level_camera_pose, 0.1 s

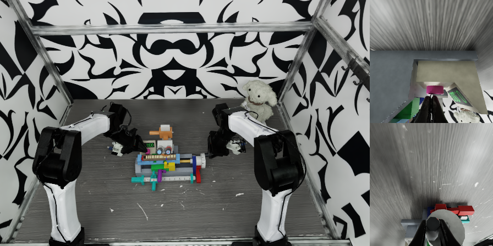R 108 784 486, -28 96 -2, 5 -1 -100, 16. L -176 798 517, 61 79 -1, -1 2 100, 0. Camera 861, 0 77 64, 100 0 0
R527696371472596498505499400016 L456700379561579499499502600000

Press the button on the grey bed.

R527696371472596498505499400011 L457699380563577499500501600000
